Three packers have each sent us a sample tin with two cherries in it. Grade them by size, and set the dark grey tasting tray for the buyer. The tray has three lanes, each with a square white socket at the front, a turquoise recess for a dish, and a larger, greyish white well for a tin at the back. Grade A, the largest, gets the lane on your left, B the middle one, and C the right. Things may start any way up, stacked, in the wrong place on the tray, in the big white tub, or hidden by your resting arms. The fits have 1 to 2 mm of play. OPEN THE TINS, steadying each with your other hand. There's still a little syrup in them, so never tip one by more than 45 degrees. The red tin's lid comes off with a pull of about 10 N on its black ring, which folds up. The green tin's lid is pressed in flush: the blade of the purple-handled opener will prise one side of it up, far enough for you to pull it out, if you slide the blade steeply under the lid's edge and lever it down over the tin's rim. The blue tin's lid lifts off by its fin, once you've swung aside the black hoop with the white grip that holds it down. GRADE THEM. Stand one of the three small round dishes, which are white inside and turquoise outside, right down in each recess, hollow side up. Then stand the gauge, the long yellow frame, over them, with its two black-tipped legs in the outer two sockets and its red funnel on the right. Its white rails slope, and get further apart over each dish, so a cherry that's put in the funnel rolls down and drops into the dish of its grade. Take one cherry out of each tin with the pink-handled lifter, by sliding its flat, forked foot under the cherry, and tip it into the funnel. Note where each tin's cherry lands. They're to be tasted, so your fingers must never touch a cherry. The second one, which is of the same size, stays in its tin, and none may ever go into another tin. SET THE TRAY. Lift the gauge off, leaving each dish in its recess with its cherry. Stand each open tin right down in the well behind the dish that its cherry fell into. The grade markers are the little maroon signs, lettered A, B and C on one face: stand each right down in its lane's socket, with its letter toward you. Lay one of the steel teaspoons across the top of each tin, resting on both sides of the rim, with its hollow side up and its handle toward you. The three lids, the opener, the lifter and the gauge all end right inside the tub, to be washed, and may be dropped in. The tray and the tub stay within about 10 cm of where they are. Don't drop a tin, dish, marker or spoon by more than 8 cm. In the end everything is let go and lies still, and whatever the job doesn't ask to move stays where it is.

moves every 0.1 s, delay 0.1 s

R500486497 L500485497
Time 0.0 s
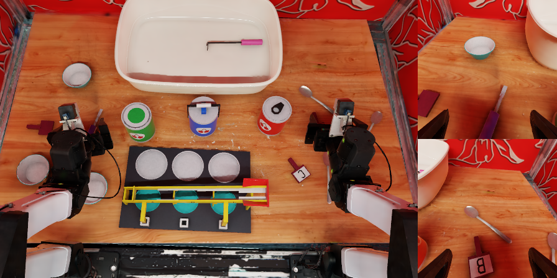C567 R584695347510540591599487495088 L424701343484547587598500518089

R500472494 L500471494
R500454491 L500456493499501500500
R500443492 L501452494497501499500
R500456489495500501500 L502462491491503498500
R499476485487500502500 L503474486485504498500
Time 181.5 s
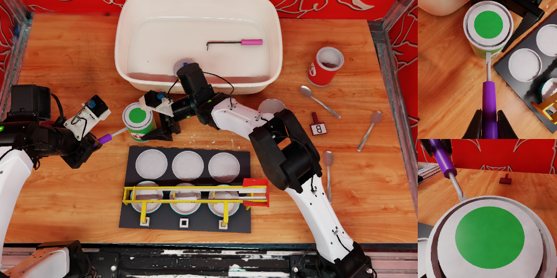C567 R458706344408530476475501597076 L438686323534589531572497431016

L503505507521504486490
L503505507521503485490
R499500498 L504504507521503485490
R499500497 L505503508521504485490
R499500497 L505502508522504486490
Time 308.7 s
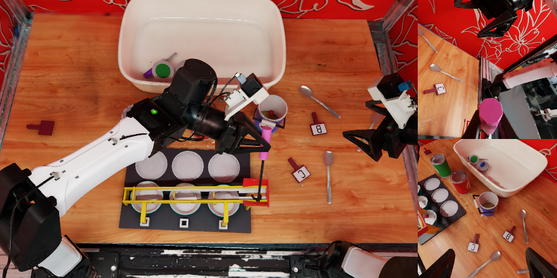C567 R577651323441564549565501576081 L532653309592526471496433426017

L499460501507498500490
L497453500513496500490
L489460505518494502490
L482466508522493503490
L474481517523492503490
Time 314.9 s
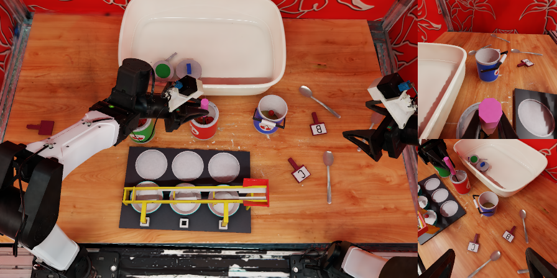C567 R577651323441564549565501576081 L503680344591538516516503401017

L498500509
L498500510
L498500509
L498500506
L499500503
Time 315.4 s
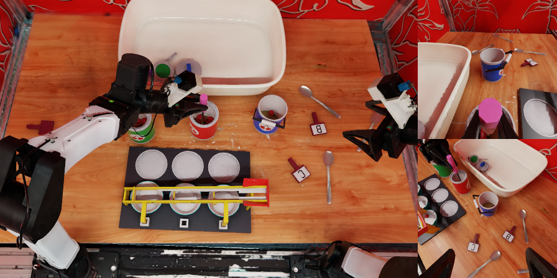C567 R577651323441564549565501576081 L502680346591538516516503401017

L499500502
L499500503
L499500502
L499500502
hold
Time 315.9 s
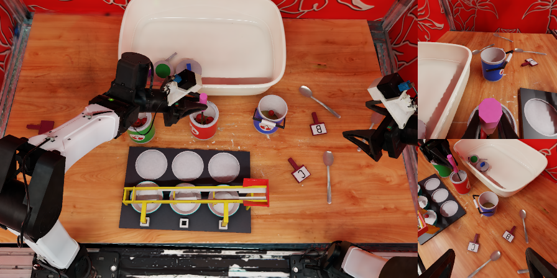C567 R577651323441564549565501576081 L502680347591538516516503401017

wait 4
L501499498502500500490
L502497496503500500490
L502496495505500501490
L502494493506500501490
L503492489507500501490
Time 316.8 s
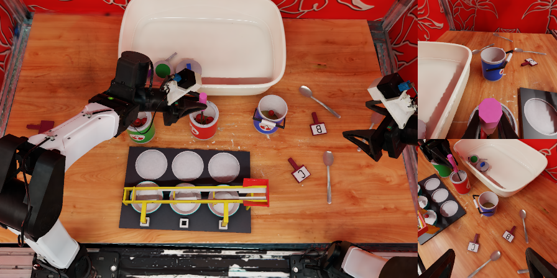C567 R577651323441564549565501576081 L502680347591539515516502401017

L504489485508500501490
L506486482508499501490
L508484481508500501490
L506484487507499500490
L505483489507499500490
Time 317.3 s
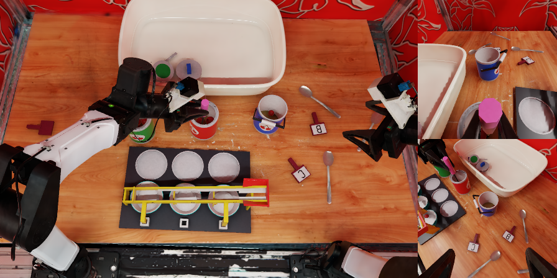C567 R577651323441564549565501576081 L503679342590540516515506401017

L504484488507499500490
L504481489506499500490
L503478491505499499490
L502482494504499499490
L501486496503499499490
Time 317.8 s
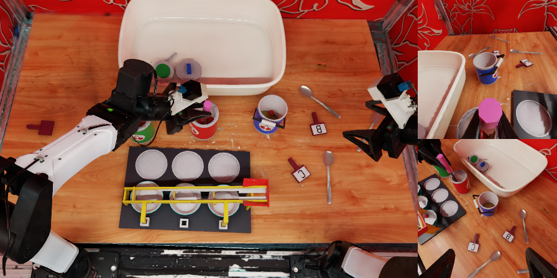C567 R577651323441564549565501576081 L504676340590540518515510402017

L502488496
L502488497503499499490
L502488497503499499490
L502487497504499499490
L502489497503500499490
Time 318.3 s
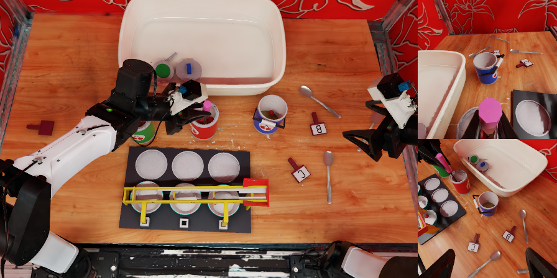C567 R577651323441564549565501576081 L504675340590540518515510402017

L501493498
hold
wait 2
L500496500
L501490499
L500485499
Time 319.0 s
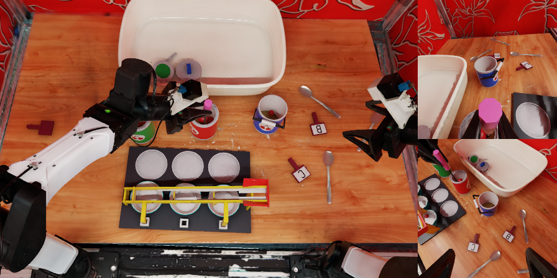C567 R577651323441564549565501576081 L504672339590539519516513402017

L501480500
L501476501
L501476501
L501478500
L500479500
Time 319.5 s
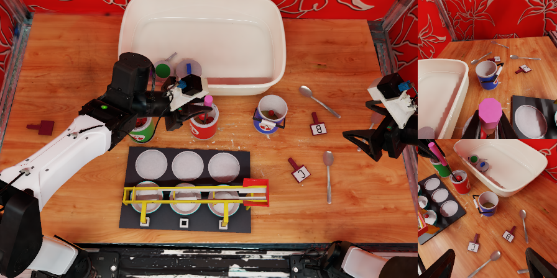C567 R577651323441564549565501576081 L504666339590539520516513402017

L500479500
L500479500
L500478499
L500477499
L500476499
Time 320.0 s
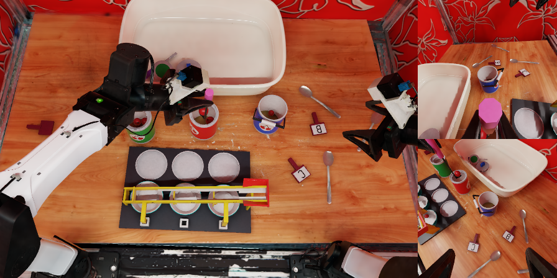C567 R577651323441564549565501576081 L505660339590539520516513402017

L500476499
L500482499
L500489499
L500495498
L500496499
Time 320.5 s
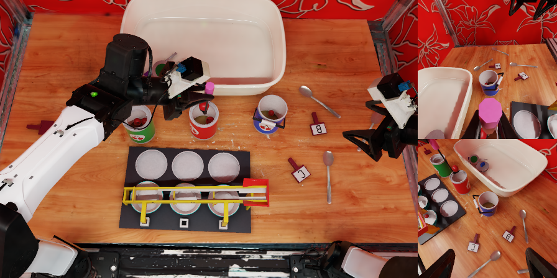C567 R577651323441564549565501576081 L505654339590539520516513402017

L500495500
L500494500
L500494500
L500495501
L500497500
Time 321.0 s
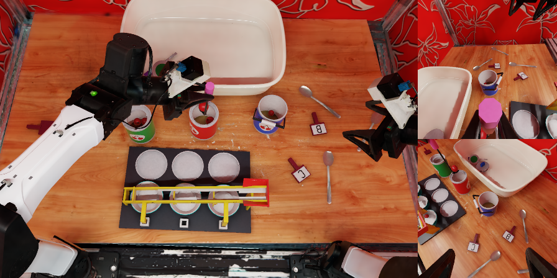C567 R577651323441564549565501576081 L505654339590539519516512402017

hold
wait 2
L504497492
L509495483
L514491472
L516492466
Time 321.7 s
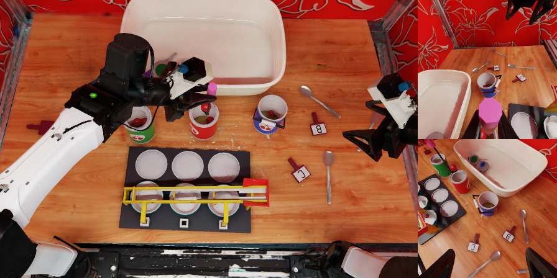C567 R577651323441564549565501576081 L507650336591538519515514402017

L516496466497498501490
L516498468496497501490
L510506481496496502490
L510507481496497503490
L511507478496497503490
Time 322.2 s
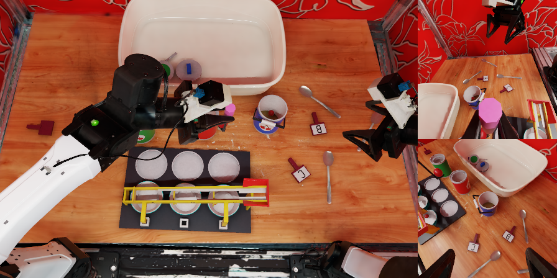C567 R577651323441564549565501576081 L514642321592535517512516402017

L508509483496498503490
L510506477496499502490
L512506476496498503490
L509509482496498503490
L512508477497499503490
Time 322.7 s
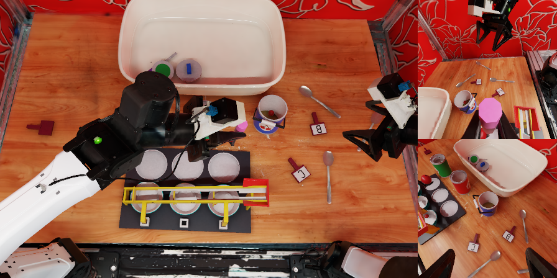C567 R577651323441564549565501576081 L519639310592536515510515402017

L513506476497498503490
L510507483498498503490
L512506478498498502490
L513504478499498502490
L511504484499497501490
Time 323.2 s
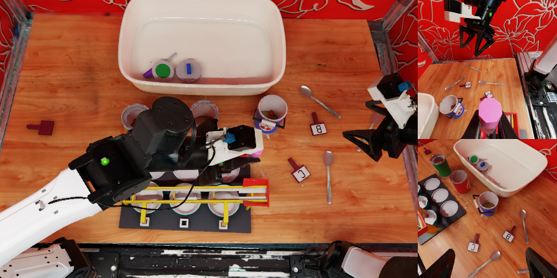C567 R577651323441564549565501576081 L524638298592537512508514401017

L513506479
L514507480499497501490
L512507485499497501490
L511512486
L510515491500496500490
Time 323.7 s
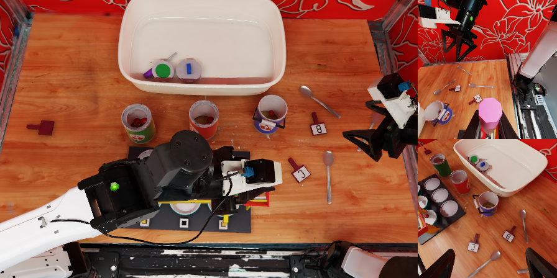C567 R577651323441564549565501576081 L529637286592538509505513401017

L510517491500496500490
L509515493500497500490
L507514498500496499490
L506514502501496499490
L505517501500497499490
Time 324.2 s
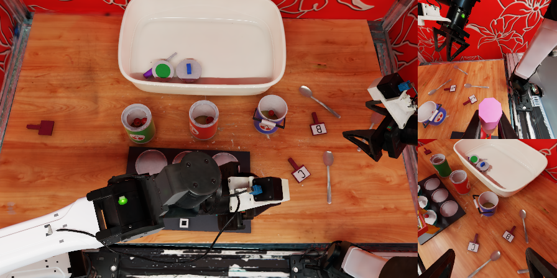C567 R577651323441564549565501576081 L531641281592539510506512401017

L505515501
L505511502
L504508503
L504510503
L503515503
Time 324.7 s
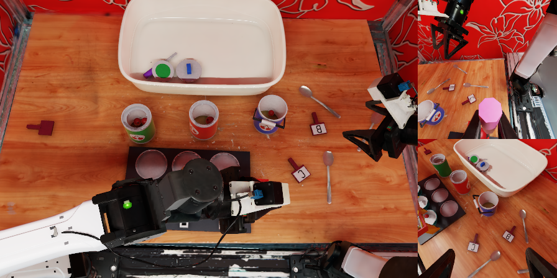C567 R577651323441564549565501576081 L532643281592538511507512401017

L503518503
L502515503
L503511503
L503508503
L503508503
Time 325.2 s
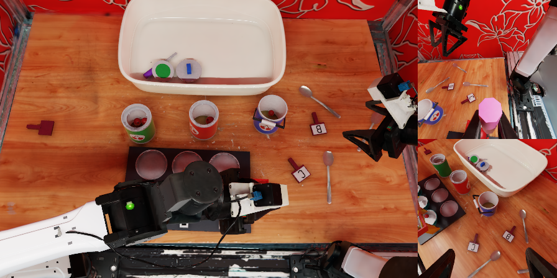C567 R577651323441564549565501576081 L532645281592538511507512401017

L502509503
L502509503
L502508502
L502505502
L502503501
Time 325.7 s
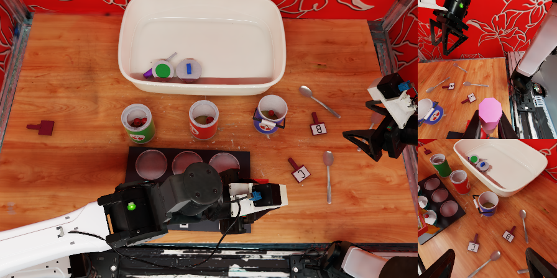C567 R577651323441564549565501576081 L532646281592538512508512401017

L501503501
L501503500
L501504500
L501504500
L500503500
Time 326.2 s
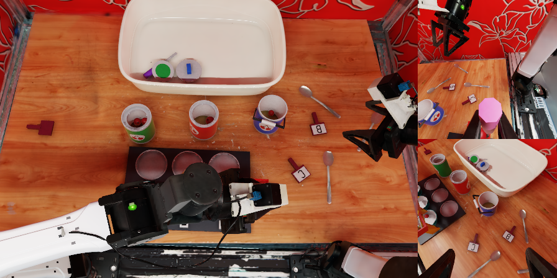C567 R577651323441564549565501576081 L533646282592537512508513401017

hold
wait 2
L498500508493500500490
L497499516487500499490
L496498523481500498490
L496496525478501497490
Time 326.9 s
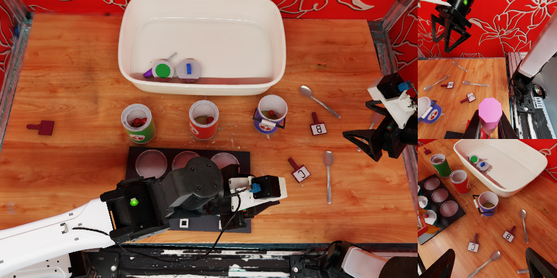C567 R577651323441564549565501576081 L532648285592538511510506401017

L497491521476503495490
L498489518476504494490
L498490517475504494490
L498492516475504494490
L499493517476505494490
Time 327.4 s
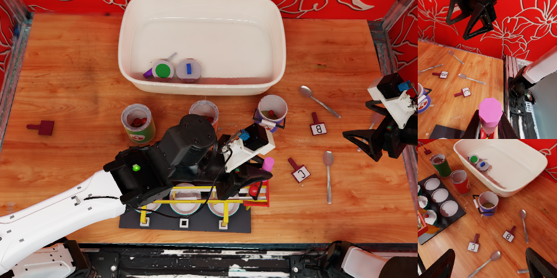C567 R577651323441564549565501576081 L531651296592539503513477404017

L499492517476504493490
L500491516478504492490
L500490513481504492490
L500488511485504492490
L501486506491504493490
